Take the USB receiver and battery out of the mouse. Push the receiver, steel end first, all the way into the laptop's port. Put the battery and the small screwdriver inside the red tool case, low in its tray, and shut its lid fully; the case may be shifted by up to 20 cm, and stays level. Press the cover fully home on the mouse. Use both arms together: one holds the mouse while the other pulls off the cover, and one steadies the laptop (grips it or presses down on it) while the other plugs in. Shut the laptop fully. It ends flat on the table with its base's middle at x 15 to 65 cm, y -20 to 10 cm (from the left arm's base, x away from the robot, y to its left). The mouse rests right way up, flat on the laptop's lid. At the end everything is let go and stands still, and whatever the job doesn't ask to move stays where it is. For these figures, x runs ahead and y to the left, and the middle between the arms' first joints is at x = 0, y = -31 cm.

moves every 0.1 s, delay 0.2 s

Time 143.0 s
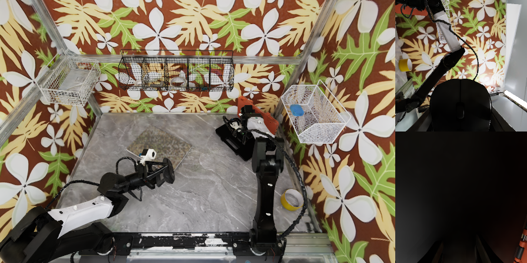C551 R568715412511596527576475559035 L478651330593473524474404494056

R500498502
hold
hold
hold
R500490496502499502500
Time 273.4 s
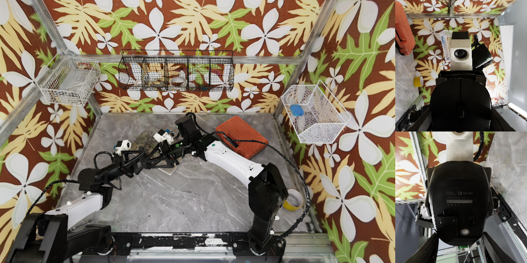C551 R458652335411524462521597512052 L454651343589477539480403488056

R497501497
R497501497
R498501498500500499516
R499501499500500500516
R500501499500499500510
R503498501
R505496503
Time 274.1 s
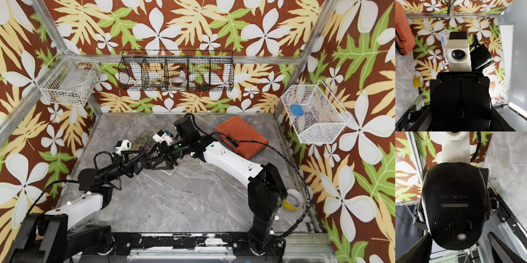C551 R456653334411525463523597511067 L454651343589477539480403488056

R505495504
R505495503
R505495503
R505495503
R505495503
R505495503
R504496502
R504495502
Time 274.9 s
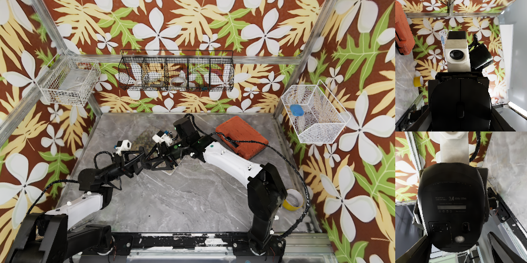C551 R456653334411525462522597512067 L454651342589477539480403488056

R503496501
R502496501
R500497499
R500497499
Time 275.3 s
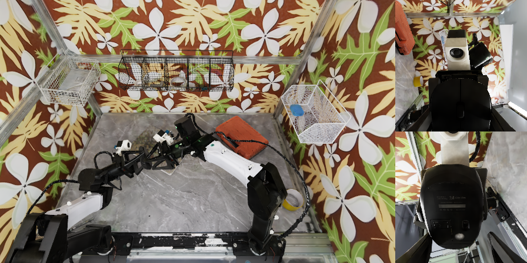C551 R457653335411525462522597511067 L454651343589477539480403488056

R500497499
R500497499
R500497499
R500498499
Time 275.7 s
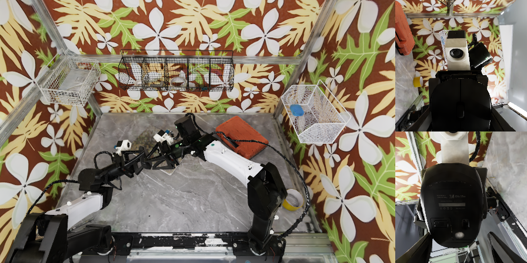C551 R457653335411525462522597511068 L454651343589477539480403488056

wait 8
R508496503
R517494507
R524493511
R528490513
R527490511 L500500501
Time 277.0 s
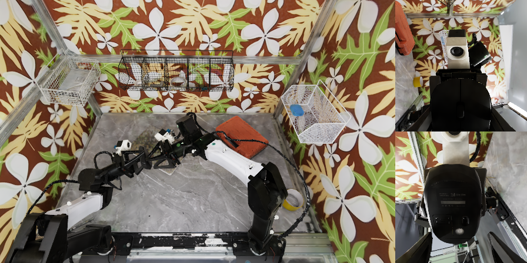C551 R460652337411524462521597512068 L454651343589477539480403488056

R526492510
R524498511498498498500 L501501506499498502490
R523505513497498497500 L501502512499497503490
R521515514499499496495 L501503522498495505490
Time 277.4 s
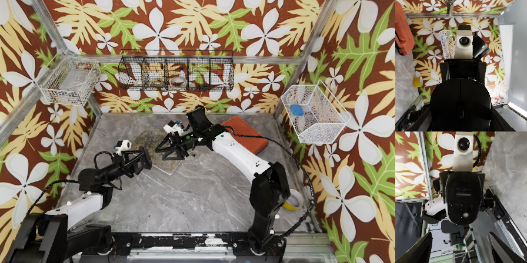C551 R467647343410524464519597516068 L454651343589477539480403488056

R519521514501499495495 L501504530498493506490
R517526514505500495494 L502508540497491508490
R515529516510500495494 L502514547495490510490
R511526511508501495494 L502514537495492508490
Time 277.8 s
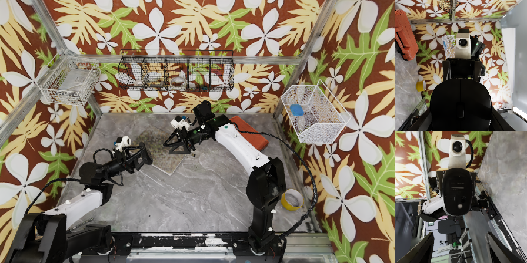C551 R473648349410526466520596520063 L454650348588480543484402487056

R509531514511502495494 L502515538495491509490
R508537517515502494494 L502516539495491510490
R507537517513502494494 L502513536496492509490
R509540521517503493494 L501516538496492511490
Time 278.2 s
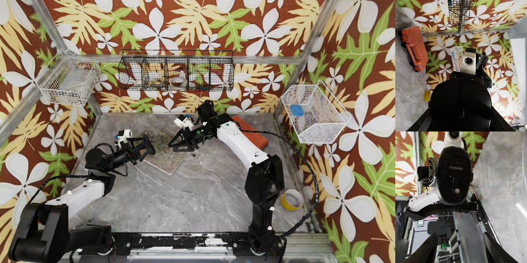C551 R476653353410531469521593531054 L455653360585488551493401490056

R510543524519504493494 L502519539495492513490
R509539519515503493494 L502516531496494512490
R510539522518503493494 L502520531496494514490
R511538524521503493494 L502525531495494517490
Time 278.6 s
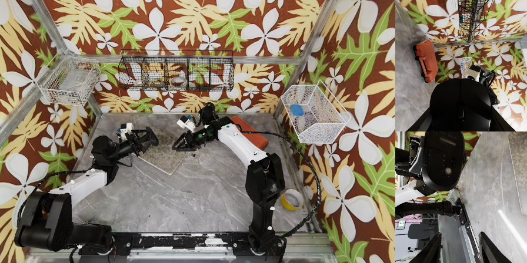C551 R479663358411539477526586545045 L455655372581498559503400493056

R515546527524503491494 L503530536494495521490
R518547528525504490494 L502534536493495523490
R520544529527503490494 L500538532492496525490
R521543529528503489494 L500541529491497526490
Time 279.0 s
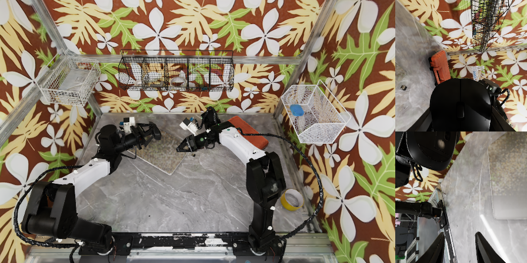C551 R482673364412547487531574560037 L455660383576512564518402497056

R522540529528503488494 L499542524491499527490
R523538528529503488495 L499542520491501527490
R525536527528502487500 L498542514490503528490
R527534527528502486500 L497541509490505528490
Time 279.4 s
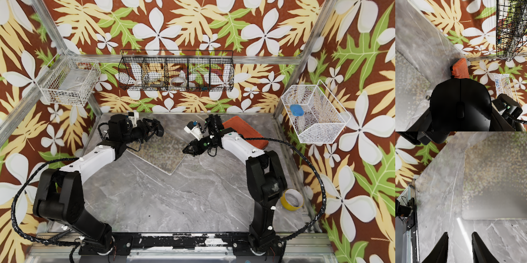C551 R487685372417555502537554576028 L455668393568533566541409505056

R528530527528502485500 L496540503489507528490
R529530525528502485500 L495540498489509527490
R526530523525502486500 L495541495488510527490
R523529522523502487500 L494541493487511527490
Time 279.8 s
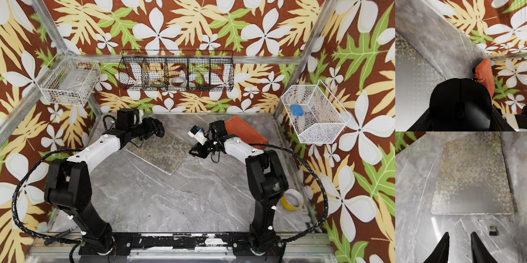C551 R494696378424562517543528586027 L454676399558554561563423510056

R515527520518502490500 L494539491487512527490
R509530516513502492500 L493537489487512526490
R504536512507502494500 L492534485486514525490
R500541508502503496500 L491531483486515524490
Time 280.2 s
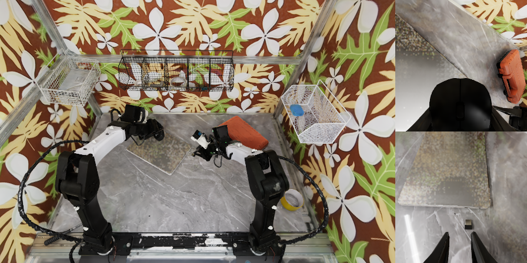C551 R499703383430564531544505589027 L453685400546572551581442509056

R500533504500502497500 L489528479485516523490
R502522502499502497500 L488527475484517523490
R502512500499502498500 L488525472483518522490
R502510498 L488524471482519522490
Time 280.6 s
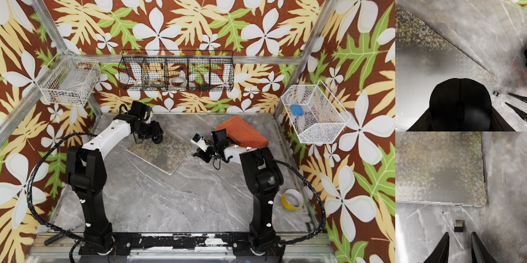C551 R500711386432564535545500589027 L450690399534586539592462503056

R502511498498502498500 L488524470481519521490
R502512497498502498500 L487523469481519521490
R502511496497502498500 L487524469481518520490
R501510496497501498500 L487524470481517519490
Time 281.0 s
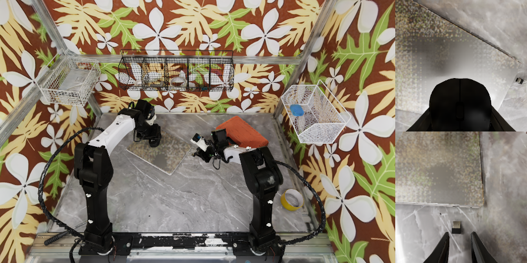C551 R500711387432564536546498589027 L448694395521595525598481490056

R500507497 L489526475482515516490
R500504497 L491527479484512514490
R500502498 L494531485485509511490
R500501498 L497531490487506508490
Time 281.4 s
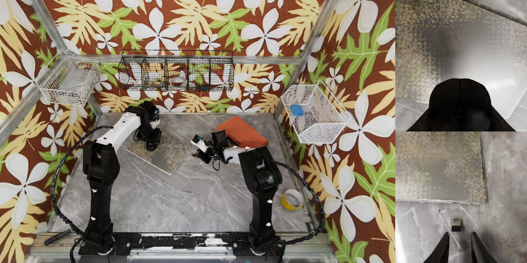C551 R500713386433565536546498589027 L445699392508599512597495477056

R500501498 L498524491489504505490
R500501498 L499522491490502503490
L500519491491501502490
L500518493492501502490
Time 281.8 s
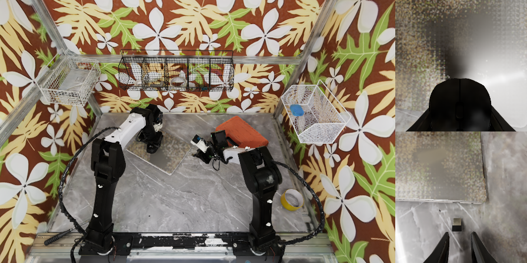C551 R500713386434566536547499588027 L445706392502600505596499472056

L500520491492501502490
L500519490492501502490
L500518490493501502490
L500518490494501501490
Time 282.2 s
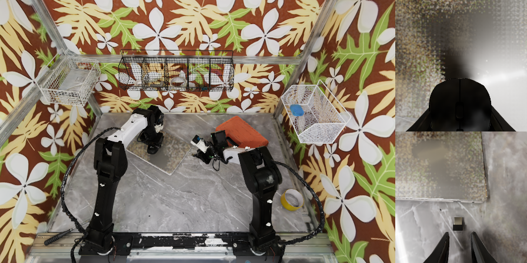C551 R500714386434566535547499588027 L445709393501600503596500472056

L500519490494501501490
L500519489493500501490
L500516489493500501490
L500515488493500501490
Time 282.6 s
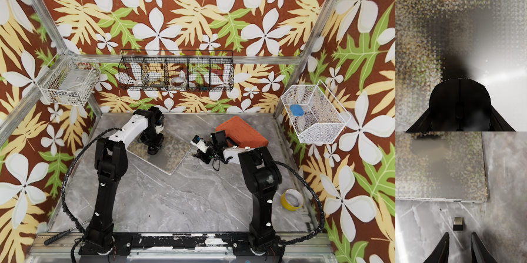C551 R500714386434566535547499588027 L445711394501600503596500471056

L500514488493500501490
L499514487493500501490
L499513488493500501490
L500509490495500501490
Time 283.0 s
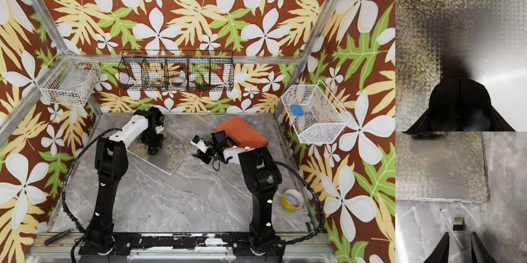C551 R500714386434566535547499588027 L445712394501600503596500471056

L501503493496500500490
L501500494
L501500495
L500500495
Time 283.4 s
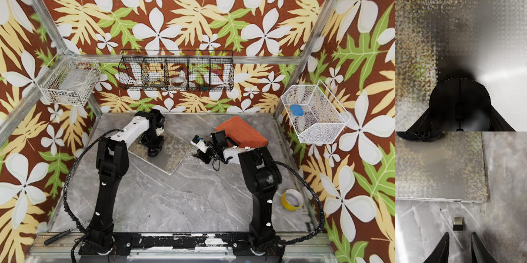C551 R500714386434566535547499588027 L444715392500600500596500471056

L500501495
L500501497
L500501498
L500501498
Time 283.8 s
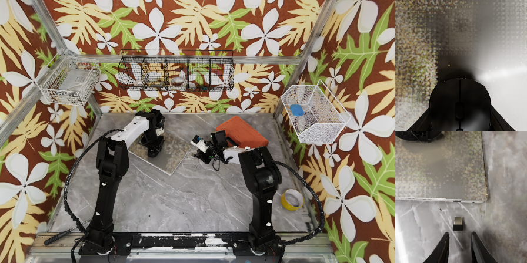C551 R500714386434566535547499588027 L444715391500600499596500471056

hold
hold
hold
hold
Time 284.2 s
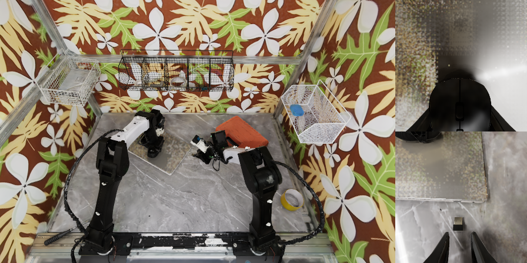C551 R500714386434566535547499588027 L444715391500600498596500471056

R499503501 L501501500500500500528
R497506501 L500501501500500500528
R496509502 L500500501501500500524
R496512503500499500500 L500499504
R497511504 L499500504
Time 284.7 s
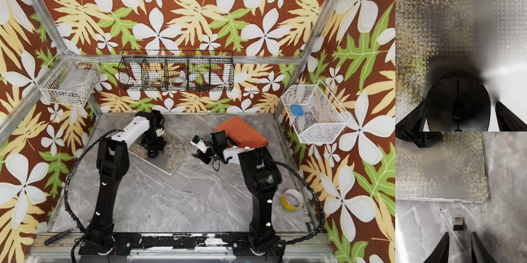C551 R500714386434566535546500589027 L445715390500600496596499471083

R497509505 L499500504
R497505506 L499505504
R497503506503499501500 L499509503
R498502505 L499515501
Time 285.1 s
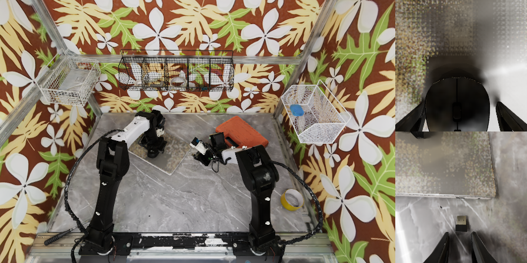C551 R499718385434567533546501589027 L445715390500600496596499471084

R499502504 L498521500
R499502503 L498527499
R499502503 L498532498
R499502503 L498537497
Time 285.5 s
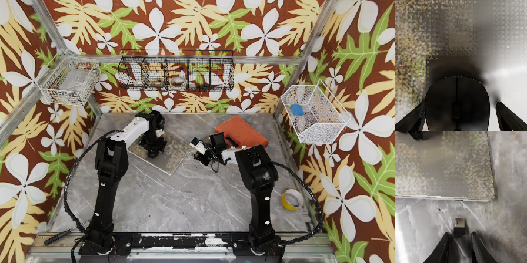C551 R499718386433566534546500589027 L445715390500600499596499471084

R499502502 L497541496497500501500
R500502501 L497543496496500501500
R501502501 L497543496495500502500
R501502501 L498546495495500502500
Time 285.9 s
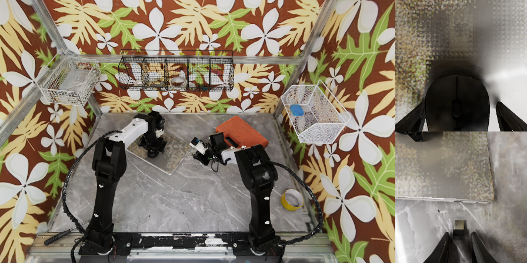C551 R498718386433565535545500589027 L445715390501600502596499471084

R501502500 L498549494495500502500
R502502500 L497552494495500502500
R502502499 L497553496495500502500
R502502499 L497553496494500502500
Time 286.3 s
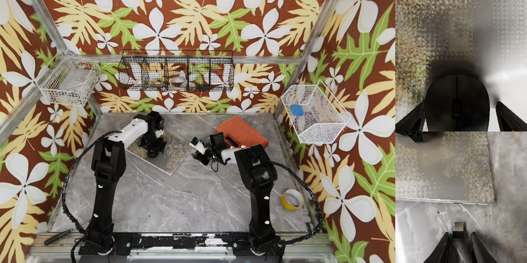C551 R498718387432565534545499589027 L445715390501600503596500471084

R502502499 L497553496494500502500
R502502499 L497553496494500502500
R502502499 L497553495494500502500
R502502499 L498553495494500502500
R502502499 L498553495494500502500
R502502499 L497553496494500502500
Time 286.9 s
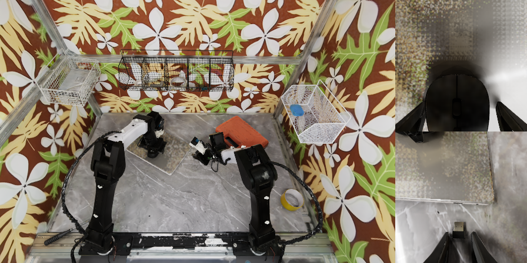C551 R498718387432565534545499589027 L445715390502600504596500471084

R502502499 L497553496494500502500
R502502499 L497553495494500502500
R501502499 L498553495494500502500
R501502499 L498553496494500502500
R501502499 L498553495493500502500
R501502499 L497553495493500502500
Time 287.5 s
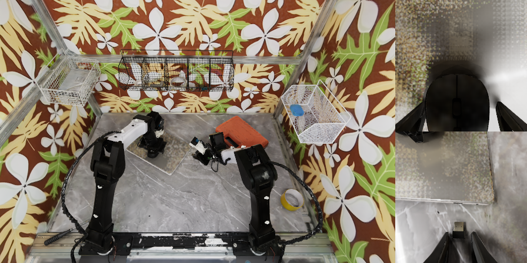C551 R498718387432565534545499589027 L445715390502600504596500471084

R500502498 L497554495493500502500
R500501499 L497555494493500503500
R500502499 L498555494493500502500
R501502499 L497555494493500502500
R500502499 L497554495493500502500
R501501499 L498553495493500502500
L498553495493500502500
R501501499 L497555494493500503500
L497555494493500503500
R500501499 L497555494493500503500
L496554494493500502500
L496554494493500502500
L497554495493500502500
R500501499500500500494 L498553495493500502500
R500501499500500500494 L498553495493500502500
R501501500500501500488 L497554494493500502500
R501501500500501500488 L497555494493500503500
R501501500500501500490 L498555494493500502500
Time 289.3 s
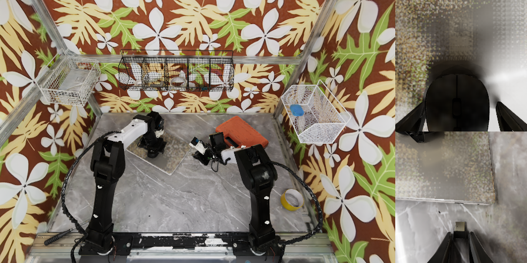C551 R498718386432565534544500590020 L445715390502600504596500471084

R501501501500501500493 L498554495493500502500
R501501501500501500495 L497554495493500502500
R501501501500501500495 L497554495493500502500
R501501500500501500504 L497555494493500503500
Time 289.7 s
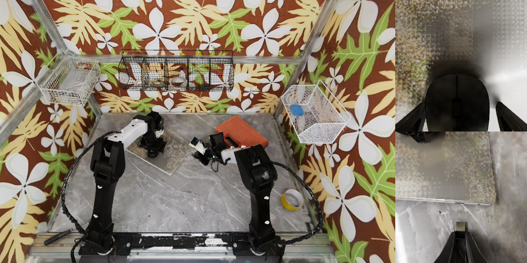C551 R498718386432565533544500590013 L445715390502600504596500471084

L497555494493500503500
L497555494493500502500
L497554494493500502500
L497554495493500502500
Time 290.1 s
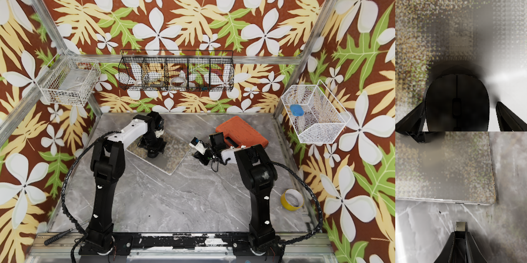C551 R498718386432565534544500590013 L445715390502600504596500471084

L498553495493500502500
L498553495493500502500
L498555494493500502500
R500499501502503502500 L497555494493500503500
R500496502503506504500 L497555494493500502500
R499494502504508506500 L497554495493500502500
R499492504504509507500 L497554495493500502500
R497491505505510508500 L498553495493500502500
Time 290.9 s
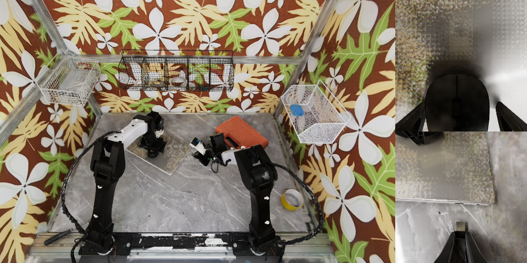C551 R498718386431563537546499589013 L445715390502600504596500471084

R495490507506511509500 L498554494493500502500
R492490509507511509500 L497555494493500503500
R490491511507511509500 L497555494493500503500
R490491510506508508500 L497554494493500502500
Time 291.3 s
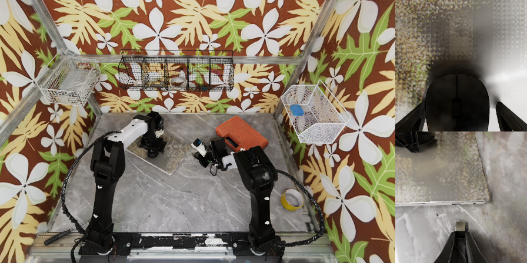C551 R498718387431557545554499584013 L445715390502600504596500471084

R490492510506506508500 L497554494493500502500
R490493509506505507500 L497554495493500502500
R490494507505503506500 L498553495493500502500
R491496505504501505500 L497554495493500502500
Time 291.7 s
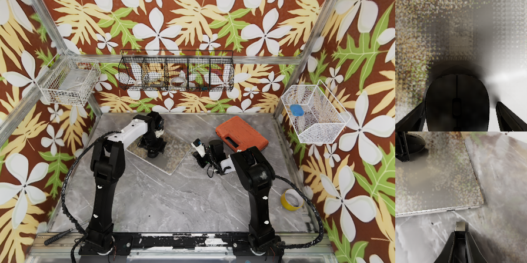C551 R497718389433552554562499578013 L445715390502600504596500471084

R493498502503499504500 L497555494493500502500
R493499501502499503500 L497555494493500503500
R493499500501498502500 L498554494493500502500
R494499499 L498553495493500502500
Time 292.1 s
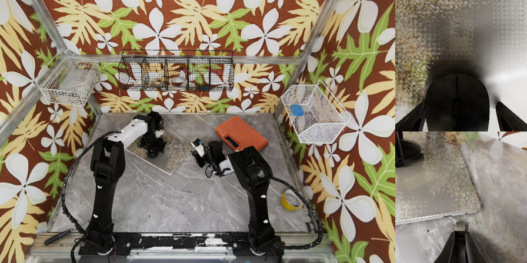C551 R496718390434548557565498576013 L445715390502600504596500471084

R494499499 L497554495493500502500
R494499499 L498554494493500502500
R494499499 L497555494493500503500
R494499499 L497554494493500502500
R495499499 L497554495493500502500
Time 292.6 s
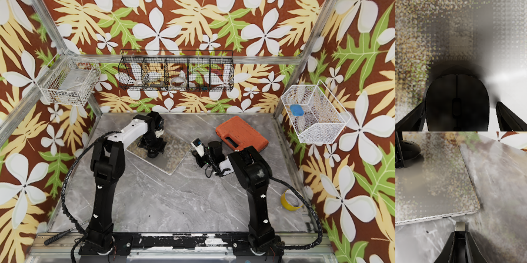C551 R496718390434547558565497576013 L445715390502600504596500471084

R495499499 L497554495493500502500
R496500499 L498554495493500502500
R496499499 L498554494493500502500
R497500498 L498555494493500502500
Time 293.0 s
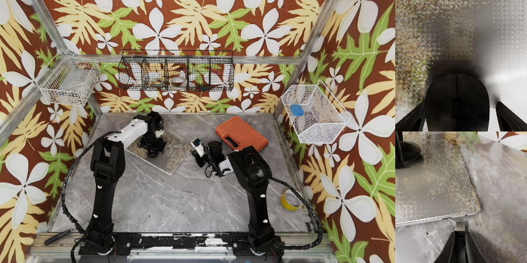C551 R496718391433547558565497576013 L445715390502600504596500471084

R497500499 L497555494493500503500
R498500498 L497554495493500502500
R498499498 L497554495493500502500
R499500498 L497554494493500502500
R499500498 L498554494493500502500
R499498497 L498554494493500502500
R499497496 L498553495493500502500
R498496495 L498554495493500502500
R498496494 L497554494493500502500
R498496493 L497555494493500503500
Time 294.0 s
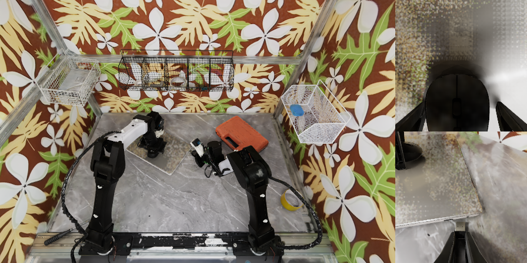C551 R495718390433547557564498577013 L445715390502600504596500471084

R499496493 L497554494493500502500
R500497494 L498553495493500502500
R501498495 L497554495493500502500
R502499496 L498554495493500502500
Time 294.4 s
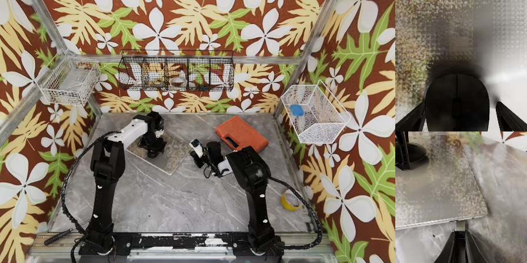C551 R494718389432546557563498578013 L445715390502600504596500471084

R503500497 L497555494493500503500
R503500497 L497555494493500503500
R503500498 L497555494493500502500
R503500498 L497554494493500502500
R503500498 L497554495493500502500
R503500498 L498553495493500502500
R503500498 L497553495493500502500
R504500498 L497554494493500502500
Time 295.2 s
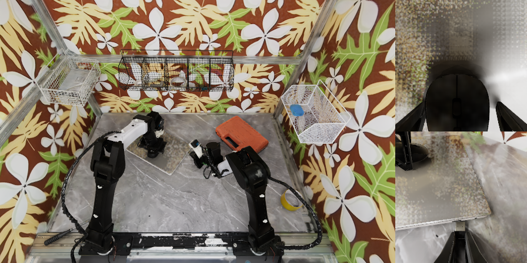C551 R493718389431546556563498578013 L445715390502600504596500471084

R503500499 L497555494493500503500
R503500499 L498555494493500502500
R503500500 L498554495493500502500
R503500500 L497554495493500502500
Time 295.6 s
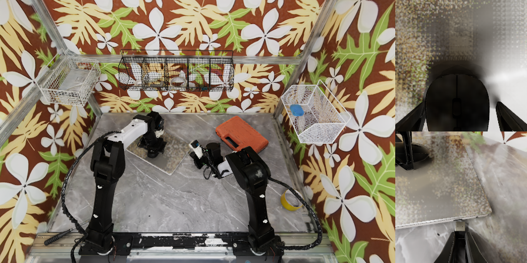C551 R493718388432546557563498578013 L445715390502600504596500471084

R502500500 L498554495493500502500
R502500501 L497555493493500503500
R502500502 L498555493493500503500
R501499504 L497554494493500502500
R501498505500501500500 L497553496493500502500
R501498507 L497553496493500502500
R500497509 L497554495493500502500
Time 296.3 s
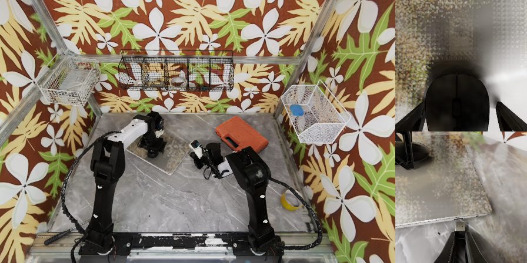C551 R493718388432546557563498578013 L445715390502600504596500471084

R500496510501502500500 L497555494493500502500
R500496510 L497555494493500503500
R501497509 L498554494493500502500
R501496509 L498553495493500502500
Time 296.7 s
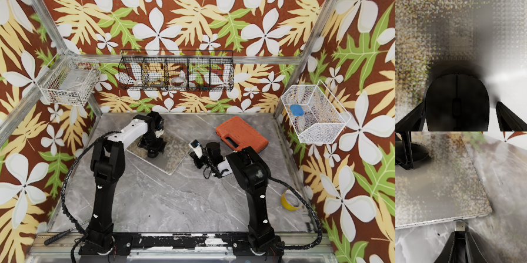C551 R493718388432547556563499578013 L445715390502600504596500471084

R501496509 L497554495493500502500
R501496509 L497554494493500502500
R501497509 L497555494493500503500
R501496509 L497554494493500502500
R501496509 L498553495493500502500
R501496509 L497554495493500502500
R501496508 L498554495493500502500
R501496507 L497555494493500503500
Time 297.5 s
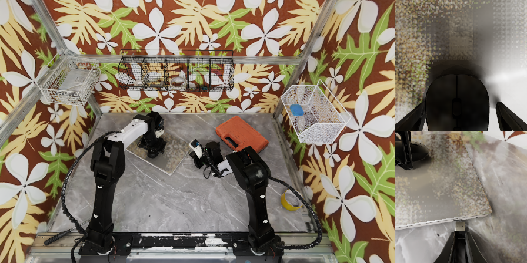C551 R493718388432548556563499578013 L445715390502600504596500471084

R500497506 L498555493493500503500
R499496505 L497555494493500502500
R499497504 L497554495493500502500
R499497502 L497553496493500502500
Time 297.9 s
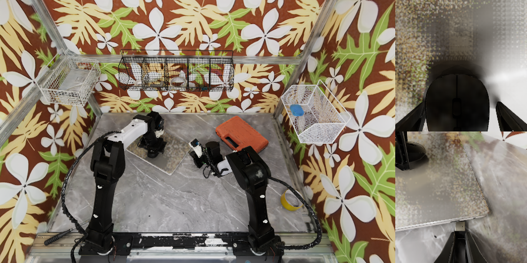C551 R493718389433548557564499577013 L445715390502600504596500471084

R499497501 L498553495493500502500
R499497501 L497555494493500503500
R499497501500499500500 L497555494493500503500
R498498500499499498500 L497555494493500502500
R498498500498499497500 L496554494493500502500
R498499500496499496500 L497554495493500502500
R500499500495499494500 L498553495493500502500
